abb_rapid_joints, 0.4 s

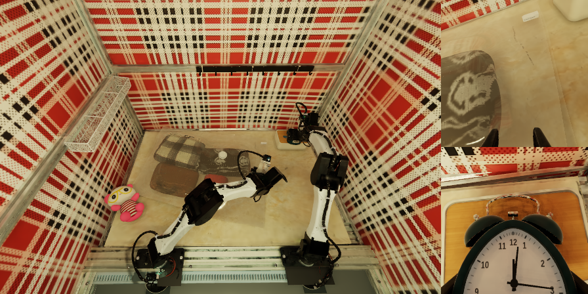R joints -10 137 121 -37 -4 -3, 604 -405 105, 60 -4 -80, -10 -99 -2, 85. L joints -62 136 106 -20 -45 -26, 380 -145 93, 83 -8 -55, -22 -96 -19, 31. Camera -119 54 892, 63 -1 -77, -1 -100 0
T_ROB_R: MoveAbsJ [-10.0,136.6,121.1,-36.9,-4.3,-3.4], vmax, fine, tool0;
T_ROB_R: g_MoveTo 85.3;
T_ROB_L: MoveAbsJ [-62.0,135.5,106.3,-20.4,-45.0,-25.9], vmax, fine, tool0;
T_ROB_L: g_MoveTo 30.8;

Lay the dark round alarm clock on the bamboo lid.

T_ROB_R: MoveAbsJ [-9.8,138.5,123.1,-32.5,-3.3,-3.3], vmax, fine, tool0;
T_ROB_R: g_MoveTo 44.3;
T_ROB_L: MoveAbsJ [-62.8,140.8,112.9,-23.9,-47.1,-27.2], vmax, fine, tool0;
T_ROB_L: g_MoveTo 29.8;
